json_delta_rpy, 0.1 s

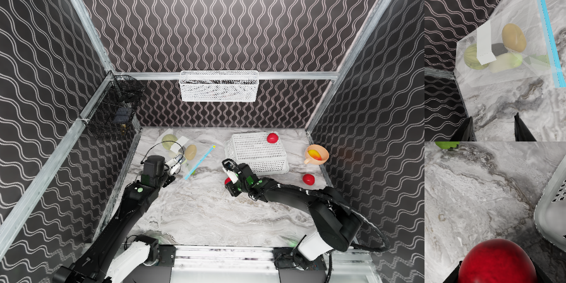R 305 -36 76, 48 41 -78, 65 -76 0, 58. L 311 255 219, 81 0 -59, -46 -63 -63, 40. Camera -97 38 884, 64 2 -77, 2 -100 -1

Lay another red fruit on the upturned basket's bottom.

{"right": {"position": {"x": 12.1, "y": -4.1, "z": 19.9}, "rotation": {"roll": 0.0, "pitch": 0.3, "yaw": 0.3}, "grip": 0.57}}
